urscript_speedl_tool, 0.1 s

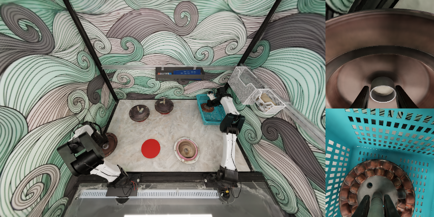R 455 719 657, -10 88 47, 99 3 16, 19. L -434 739 268, -1 100 0, 74 0 67, 41. Camera 795, 0 76 65, 100 0 0

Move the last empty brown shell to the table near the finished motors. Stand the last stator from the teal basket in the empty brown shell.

speedl(in_tool([-0.006, 0.002, -0.003, 0.00, 0.00, 0.00]), a=5) # right
rq_move(255) # right
speedl(in_tool([0.000, 0.000, 0.000, 0.00, 0.00, 0.00]), a=5) # left
rq_move(255) # left
